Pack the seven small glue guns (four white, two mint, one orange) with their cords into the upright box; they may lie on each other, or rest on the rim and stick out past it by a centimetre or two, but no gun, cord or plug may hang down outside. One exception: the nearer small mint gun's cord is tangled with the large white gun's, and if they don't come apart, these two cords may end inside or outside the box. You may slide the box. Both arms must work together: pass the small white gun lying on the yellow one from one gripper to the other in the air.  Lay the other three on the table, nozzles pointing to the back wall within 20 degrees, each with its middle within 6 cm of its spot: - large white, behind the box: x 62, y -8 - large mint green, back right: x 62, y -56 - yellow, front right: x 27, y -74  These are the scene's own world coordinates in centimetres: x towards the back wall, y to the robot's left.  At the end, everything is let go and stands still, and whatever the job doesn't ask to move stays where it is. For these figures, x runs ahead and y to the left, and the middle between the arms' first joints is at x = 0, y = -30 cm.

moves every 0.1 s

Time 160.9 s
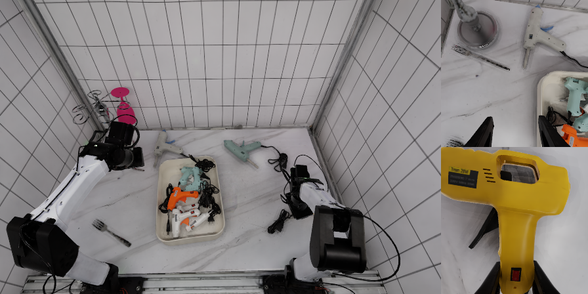C550 R578720348521597511525506403033 L420673378491583555598499518051

R509508483494503496490
R508508483493503496490
R507507485494502496490
R505505489495501497490
R503504491496501498490
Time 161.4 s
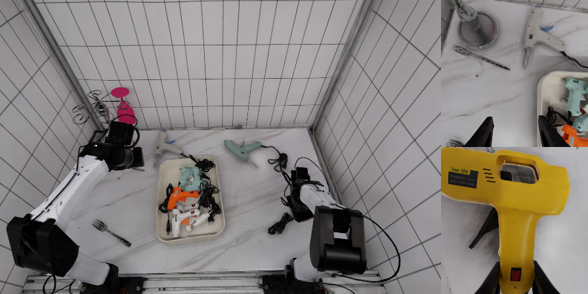C550 R580721345525597508524502403033 L420673378491583555598499518051

R502503494496501499490
R500502496
R499502498
hold
hold
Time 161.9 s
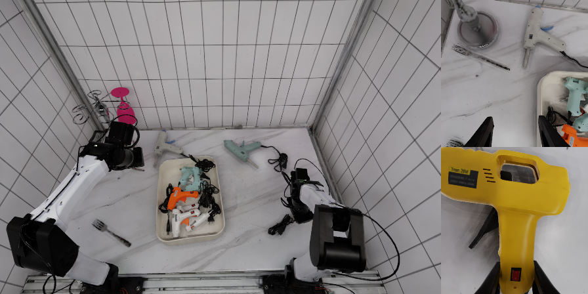C550 R581722343526596505523499403033 L420673378491583555598499518051

R499499502
R499499503
R499498503
R499498503
R500498503
R500499503
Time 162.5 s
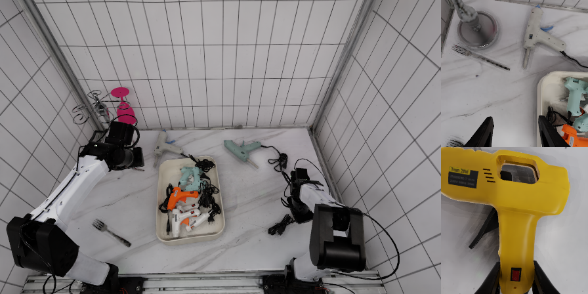C550 R581722343526597504523498403033 L420673378491583555598499518051

R500499503
R499500502
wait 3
R500500501501500501536
R500500501501500501536
R499500501501500500531
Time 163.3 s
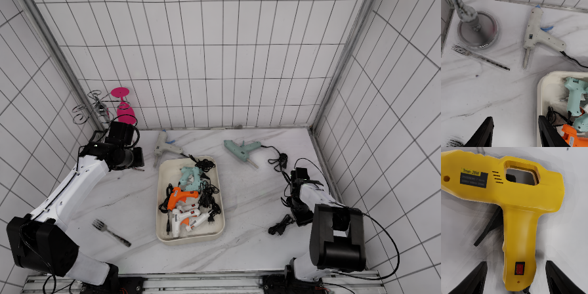C550 R581722344526596505523499403066 L420673378491583555598499518051

hold
hold
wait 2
R499477499
R498453500
R494446507501495500500
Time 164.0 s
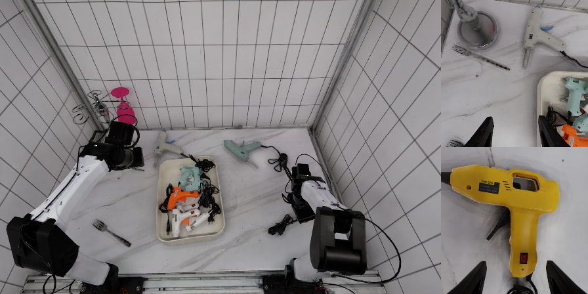C550 R581714347526596508523502403067 L420673378491583555598499518051

R489452510500490500500
R484475507495482500500
R482490507493476500500
R481497512495473500500
R479500519496471500500
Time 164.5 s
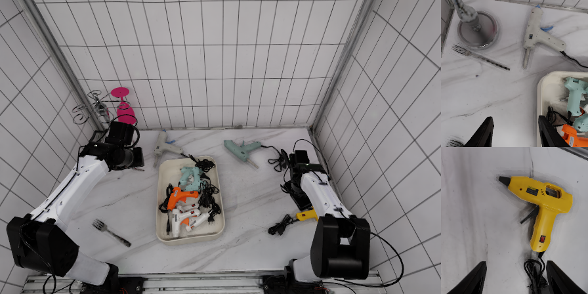C550 R576703353525596516542504409067 L420673378491583555598499518051

R477500525498470499500
R477499531500469499500
R477498533501469499500
R477498535502469500500
R477498536502469500500
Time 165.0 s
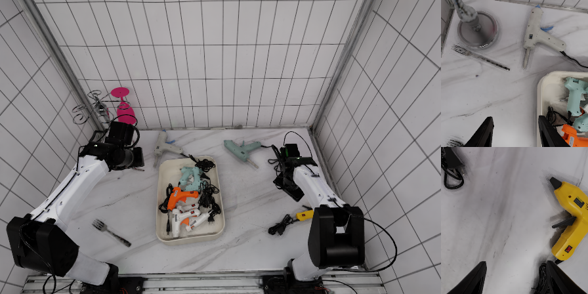C550 R569702363519595523571503429067 L420673378491583555598499518051

R476498536503469500500
R475498535503468500500
R475498535503468500500
R474498536503468500500
R474498536503468500500
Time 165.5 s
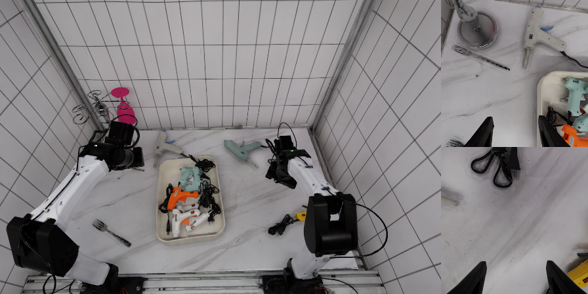C550 R562701374512595530589504454067 L420673378491583555598499518051

R473498536503467500500
R473498535503467500500
R472498535504467500500
R472499534504467500500
R471499534503467500500
